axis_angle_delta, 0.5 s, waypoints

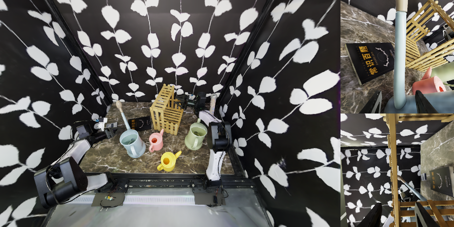R 520 -114 269, 34 94 -2, -4 -1 -100, 49. L 324 316 160, 69 -64 -35, -33 -70 64, 48. Camera -55 -58 799, 64 -1 -77, 0 -100 1

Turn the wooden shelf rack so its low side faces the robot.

right position: 1.4 7.4 0.5; rotation: 0.12 -0.50 0.86 3.8; gripper: 5.0
left gripper: 4.8
